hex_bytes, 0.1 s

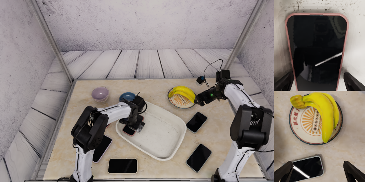R 366 752 600, -25 87 42, 86 1 51, 87. L -49 864 483, 0 99 16, 87 8 -49, 87. Camera 885, -2 75 66, 100 2 0

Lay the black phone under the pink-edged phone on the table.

800800800800800800002800800800800800800082
